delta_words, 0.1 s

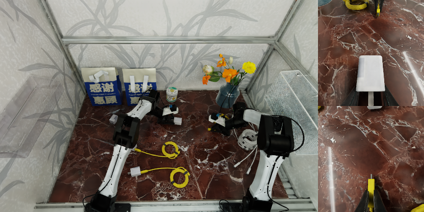R 320 859 528, -67 73 15, 24 2 97, 8. L 89 855 587, 81 57 -13, -15 -1 -99, 35. Camera 875, 0 77 63, 100 -1 0

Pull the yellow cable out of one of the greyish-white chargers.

R left 18 up 5 near 13 ccw 4 tipleft 5 open 20 L close 35
